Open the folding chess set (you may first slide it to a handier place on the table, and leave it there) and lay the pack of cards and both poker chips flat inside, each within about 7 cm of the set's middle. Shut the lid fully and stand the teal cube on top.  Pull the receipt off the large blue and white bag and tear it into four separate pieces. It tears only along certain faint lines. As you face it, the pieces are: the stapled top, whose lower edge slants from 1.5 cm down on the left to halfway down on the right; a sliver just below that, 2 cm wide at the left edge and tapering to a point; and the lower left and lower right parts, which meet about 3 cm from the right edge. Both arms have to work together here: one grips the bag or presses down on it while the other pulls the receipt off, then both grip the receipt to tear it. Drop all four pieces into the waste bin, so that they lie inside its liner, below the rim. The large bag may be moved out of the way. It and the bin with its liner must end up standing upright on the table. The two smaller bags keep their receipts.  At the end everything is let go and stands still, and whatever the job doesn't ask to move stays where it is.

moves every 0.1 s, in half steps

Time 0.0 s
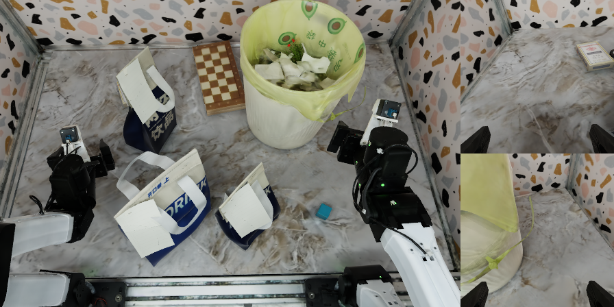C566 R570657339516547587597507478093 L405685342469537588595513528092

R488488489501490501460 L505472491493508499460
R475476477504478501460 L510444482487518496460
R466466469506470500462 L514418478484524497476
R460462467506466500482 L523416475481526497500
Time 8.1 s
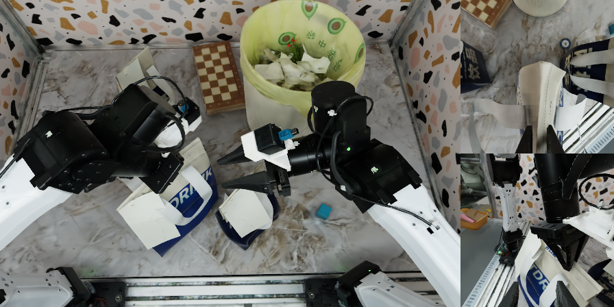C566 R495618296403519483482493598036 L474637310530589534574500433013

L448446510508498497490
L431436511511496497490
L446442503511500497490
L457430491514504491490
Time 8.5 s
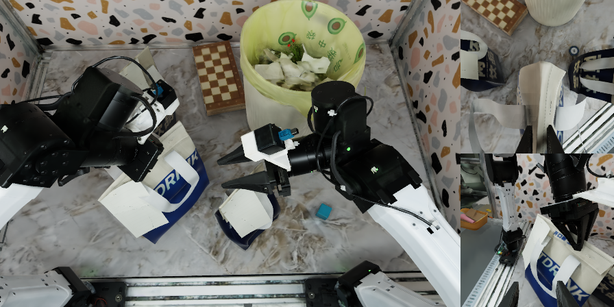C566 R495618296403519483482493598036 L466631314531586539577501436013

L462428482513508488490
L458416481515508484490
L468434482511508488490
R471508496 L479430476512510484490
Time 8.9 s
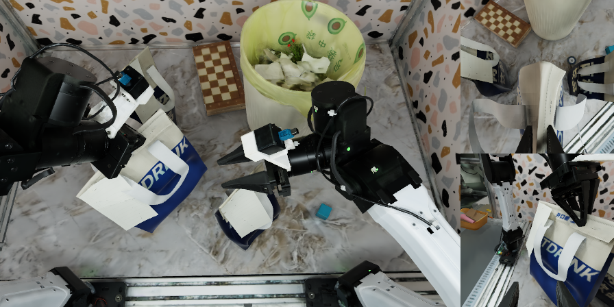C566 R495618296403519484482493598036 L461619313539579546576500435013

R441516491 L487430472512514481490
R424522489 L489422474513514479490
R415532499496506499500 L488414489517514478490
R415532508496510499500 L489416501520516478490
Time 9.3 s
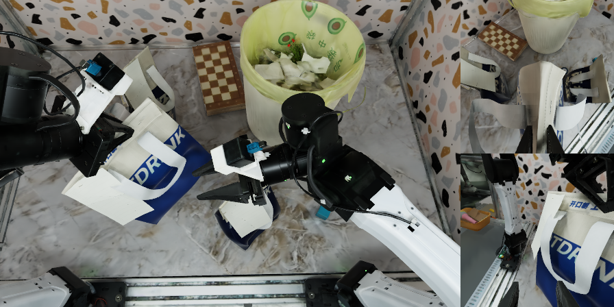C566 R483620292404519480478493597036 L459608312549571550573497432013

R420526509497510500500 L489428512517516481490
R443518510499510501500 L498452509513516488490
R452514511499510501500 L503480508505520491490
R458512508500510503500 L505506512498520496490
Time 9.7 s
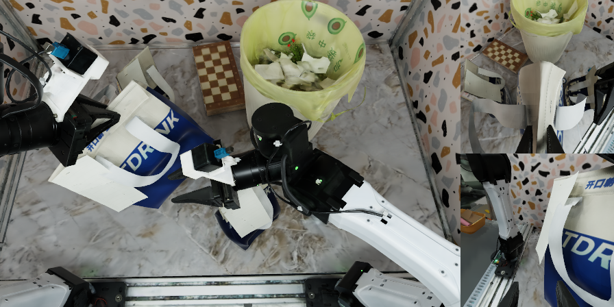C566 R474623292404519481480493598036 L456601314556564552570497429013

R459516504499506501500 L501516517494518497490
R462516504 L505522515493518499490
R469516505 L506520511493518499490
R473512503 L505516507493516499490
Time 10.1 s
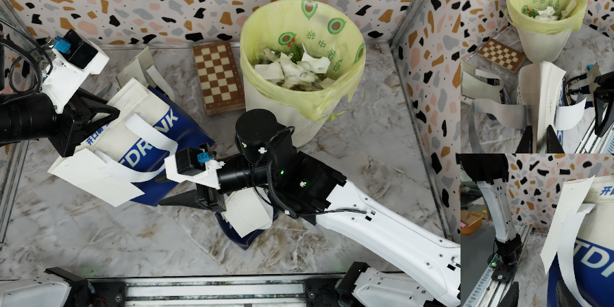C566 R469625291404520482480493598036 L455604317559565548566495425013

R476510503 L504514504494514497490
R476508503 L503514503493514499490
R476508503 L501514501493512499490
R477506501 L503514503493512499490
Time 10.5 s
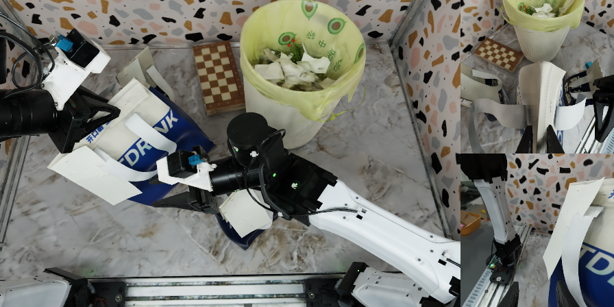C566 R466626291404520482481493598036 L455606318560566545564494423013

R485502502 L503510500494510497490
R489498503 L504506496494508497490
R492496503 L505506494496506499490
R492498503 L505506494496506499490
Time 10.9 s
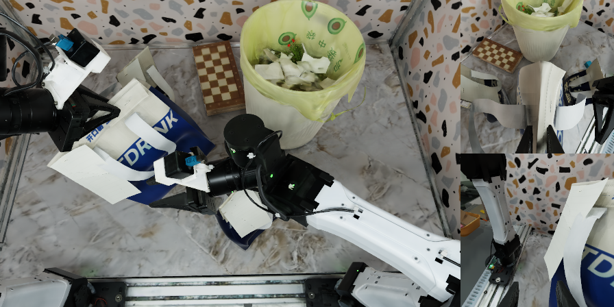C566 R465627291404520483481493598036 L455606319561566544563493422013

R492498503 L504506496496506499490
R493498502 L504502496496506499490
R493498502 L504502496496504499490
R496498502
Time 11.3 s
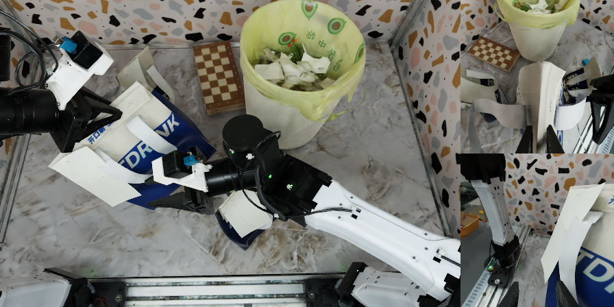C566 R465626291403519483482493598036 L455607318562567541561492421013

L501496499
L501494499
L500494500
hold
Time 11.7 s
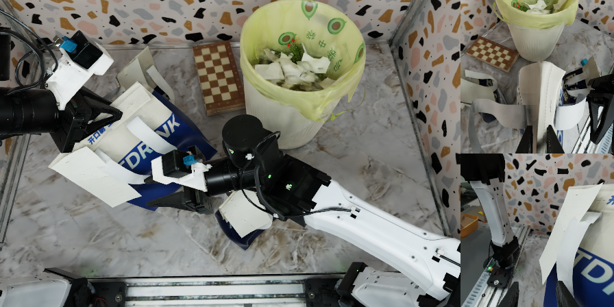C566 R464626291403519484482493598036 L455607318563567540560491421013

hold
hold
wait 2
R495504503486502498500
R489506506473506497500
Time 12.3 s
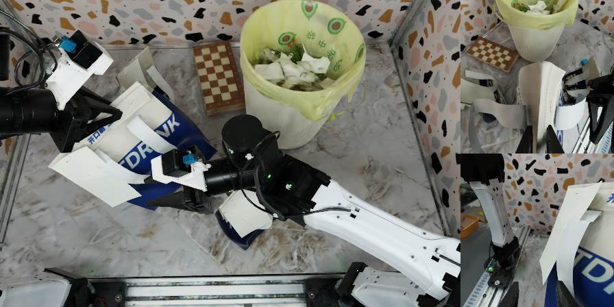C566 R464627292403519484483496598036 L455607318563567541560491421013

R485508511463508496500
R482508511457508497500
R484508512454508497500
R482506511452508497500
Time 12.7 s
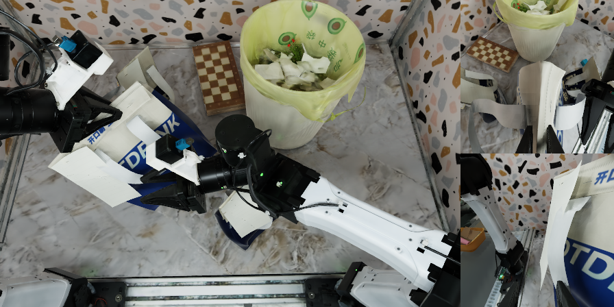C566 R461629294403518484487517598036 L455607318563567541560491421013

R478506510459508498500
R475504504466506499500
R476502503476506500500
R480496501486504501500
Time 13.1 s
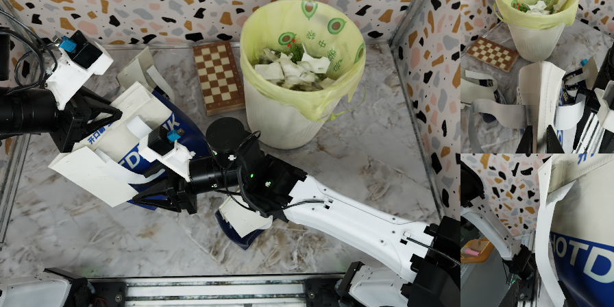C566 R458631294403518484490534594036 L455607318563567541560491421013

R482490502493504502500
R482488502
R480490501
R480492501
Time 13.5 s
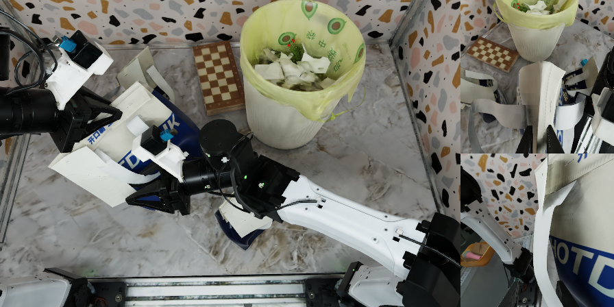C566 R455631294403517484491536593036 L455607318563567541560491421013

R486492504
R492490503
R496488504
R497488503504500504495
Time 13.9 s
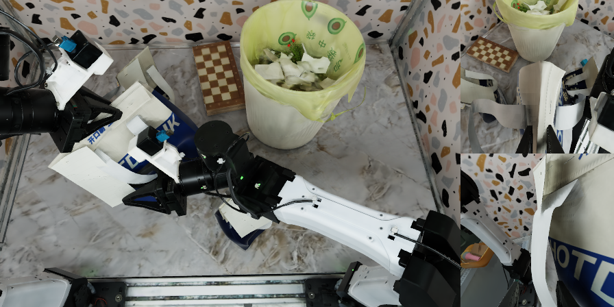C566 R454632293403518484492537593035 L455607318563567541560491421013

R497488503504500504495
R497490503503500503495
R499492501503500503495
R499496501501500501495
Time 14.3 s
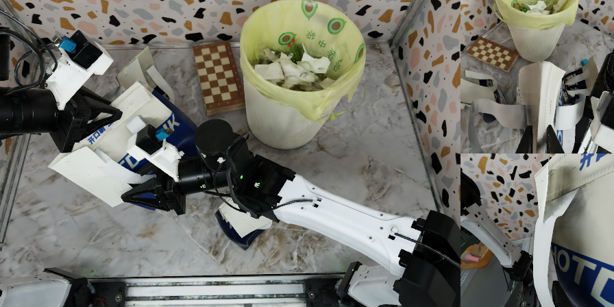C566 R453630294403517484491536593028 L455607318563567541560491421013

R500498500501500501495
R500500500501500501495
R500500500500500500495
R501502501500500500495
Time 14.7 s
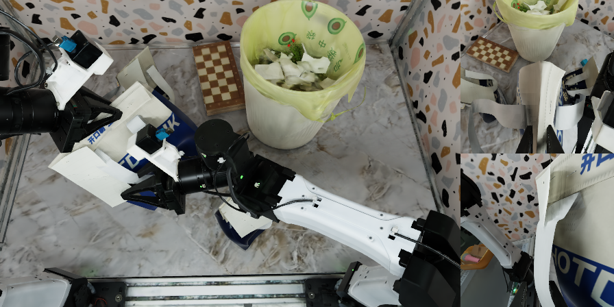C566 R453630294403516484491535593020 L455607318563567541560491421013

R501502501500500500495
R500502500500500500495
R500502500500500500495
R501502501500500500495
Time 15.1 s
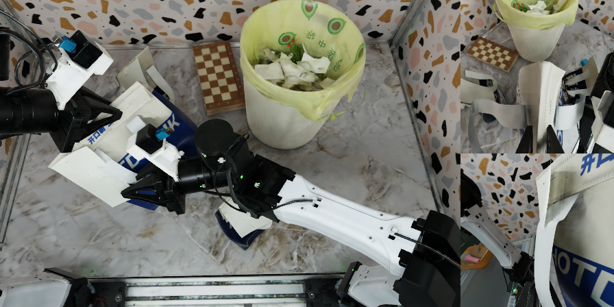C566 R453630294402516484491535593013 L455607318563567541560491421013

R501504501499500499495
R500504500499500499495
R500504500499500499495
R500504500499500499495
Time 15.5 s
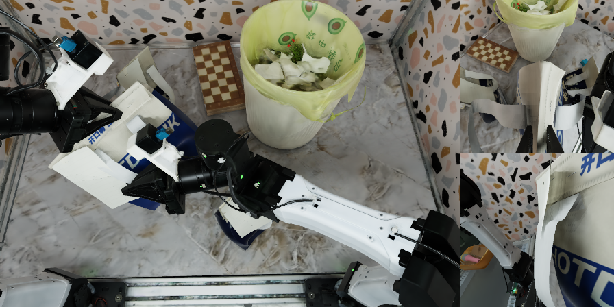C566 R453630294402516484491535593003 L455607318563567541560491421013

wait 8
R504506498
R507508498
R510512498
R512516495
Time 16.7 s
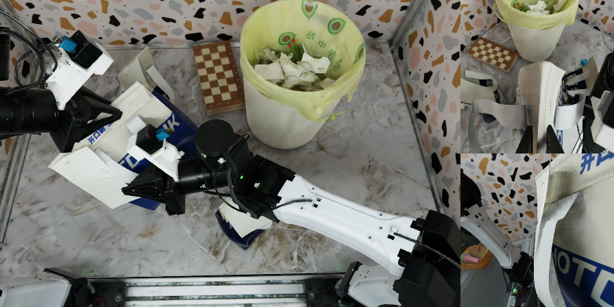C566 R453630294402516485491535593000 L455607318563567541560491421013

R518520492
R522524490
R526520480
R527500473
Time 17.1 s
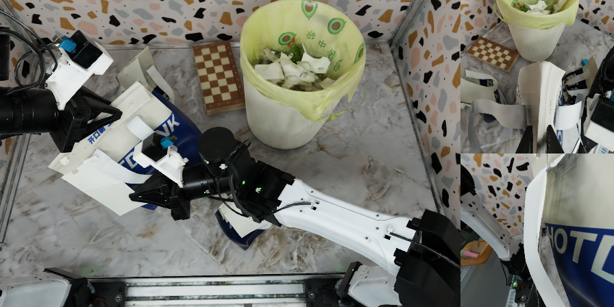C566 R455637293403519484492538592000 L455607318562567541561492421013

R523482475505500507500
R518474476505500507500
R511474475505500507500
R510480474
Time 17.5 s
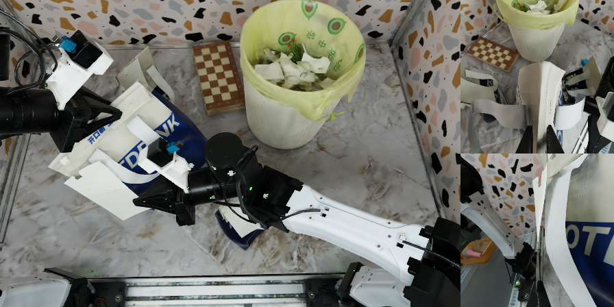C566 R457635290403517484491536593000 L455607318562567541561492421013

R511484475
R512484478
R512484478
R512486478
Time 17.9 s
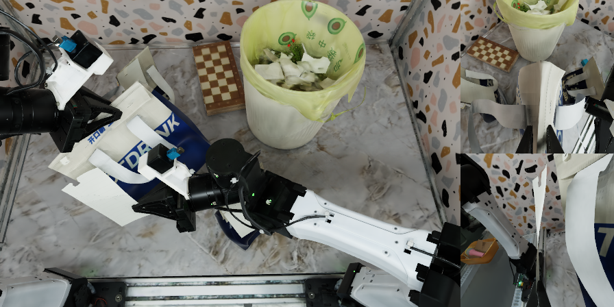C566 R458633287403517483490535593000 L455607318562567541561492421013

R510490482
R509494490
R508496494
R508496494
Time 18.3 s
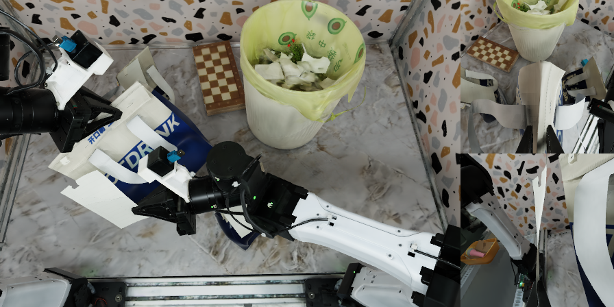C566 R458632286403516484490535593000 L455607318562567541561492421013

R508496494
R509496492
R507496493
R505498494
hold
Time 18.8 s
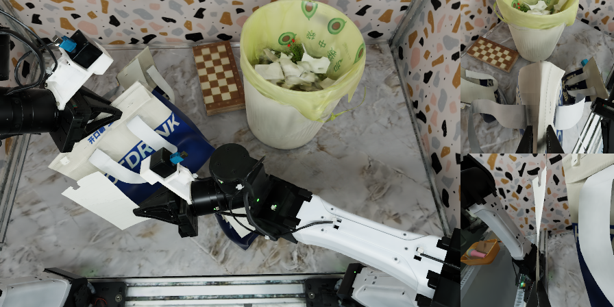C566 R459632285402515484490535593000 L455607318562567541561492421013

R500504500
R500504500
hold
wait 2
R523484504508500500500 L486506474494490500490
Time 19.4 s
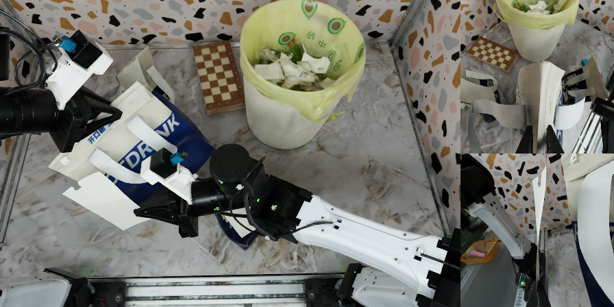C566 R459632285403516484491535593000 L455607318562567541561491421013

R543466509517500499500 L472514448489480503490
R554456511521500500500 L465516434488474505490
R563448519526498501500 L449518428488468505490
R565446523528496501500 L437526433485464505490
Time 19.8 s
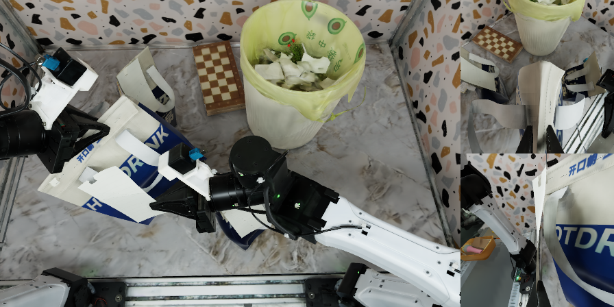C566 R466628287402518487493529595000 L451608311558568545568490428013

R555452522527496500500 L438534447483466507490
R558454522528494501500 L428540460483464507490
R561456525528494501500 L423544469483462507490
R555460525524494500500 L429542474485464505490
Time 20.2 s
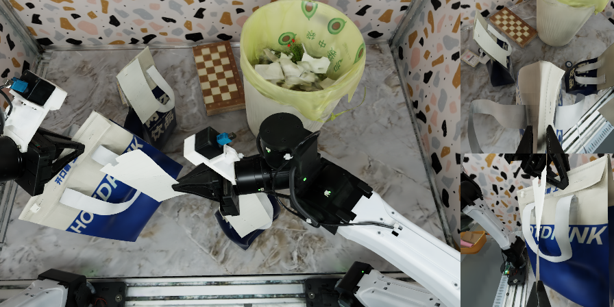C566 R477621294402519492496517599000 L439612305546572552582488444013

R557458529526494501500 L429540480486466506490
R558456531528494501500 L426542487489466506490
R554462527526494501500 L429542493489470506490
R551462527526494501500 L430540497489474506490
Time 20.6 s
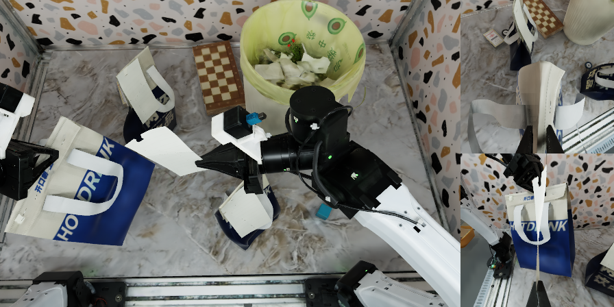C566 R485616301402520497498507600000 L428617305535574557591487462013

R548464527526494501500 L431536502491478508490
R549464533524494503500 L430536507489480506490
R549470541524496503500 L431538508489482506490
R544476544523496502500 L431538511488486505490
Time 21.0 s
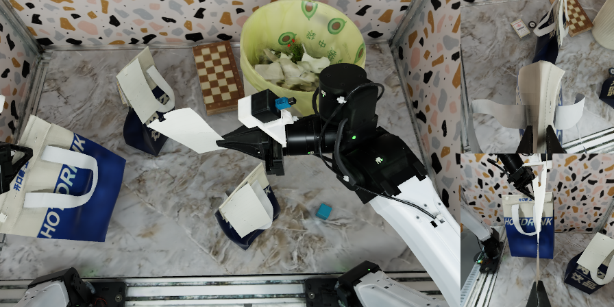C566 R495611308402519502501494600000 L413622308520578560598489481013

R544480547524496500500 L430538512488486505490
R529484528518494500500 L457526510492494503490
R527484530518496500500 L458526508492496503490
R530486535518496500500 L448526510490494505490
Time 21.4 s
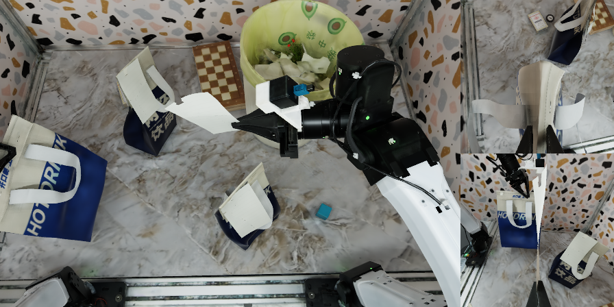C566 R500609315402520506503485599000 L403625310514581558599491490013

R537482552521500500500 L427532513488488505490
R528486538516498501500 L451526510489494503490
R525490535516498501500 L448524507489494506490
R528490541517498499500 L444522503488492508490
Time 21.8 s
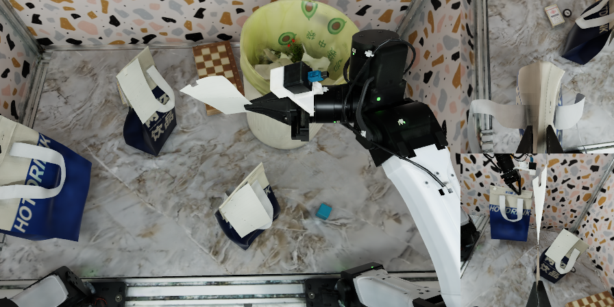C566 R505608323403520511506476597000 L393630313509584554600491497013

R534488555521500500500 L424528504484488509490
R526490542516498501500 L444520503486492506490
R523496540514498499500 L444520503485492508490
R527496545517498499500 L439520502482492511490
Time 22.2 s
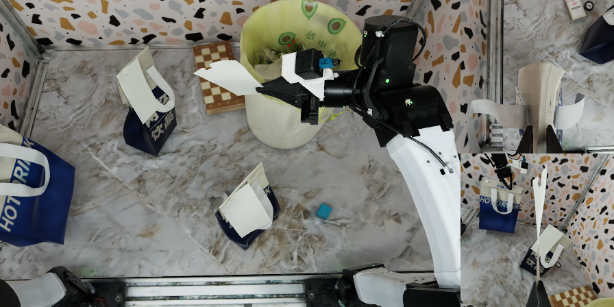C566 R510608331403520516509469595000 L382634315504587548600493504013

R532494558521500497500 L425526503479488511490
R525498544515498498500 L443524500484490509490
R524502548515498498500 L463528496485494508490
R529506555517498496500 L478526491489496506490
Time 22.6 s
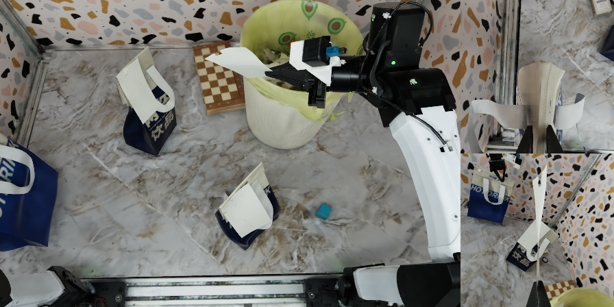C566 R514608338404521520510462592000 L374637316499590543599497510013

R530504559515498498500 L484530491490498505490
R532512566517498496500 L491540489490498502490
R529518566517496496500 L497542489490500502490
R527514559515496498500 L499534489492500500490
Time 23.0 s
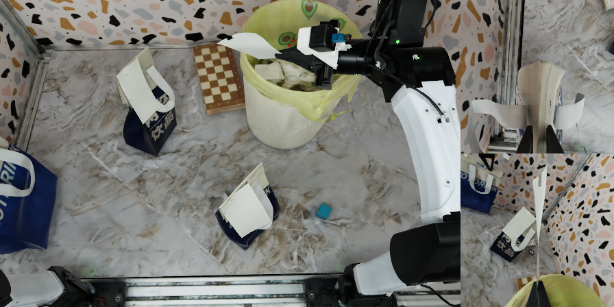C566 R519611351406523524511452587000 L371643317497591541599498511012

R528520562515496498500 L502518489495500503538
R528524565515496498500 L504510487495500503538
R525520560514496499500 L505508486493502502527
R516514539508494500500 L509506484494502500500
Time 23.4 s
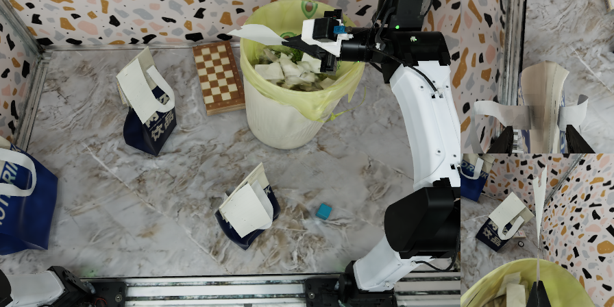C566 R523614360407524527510446584000 L371644317496591541599499512049

R508504515504494501500 L509506484494502500500
R504494501503494503500 L509506484493502499500
R503494497502494504500 L509504484494502500500
R504494498499494504500 L509474487506500500500
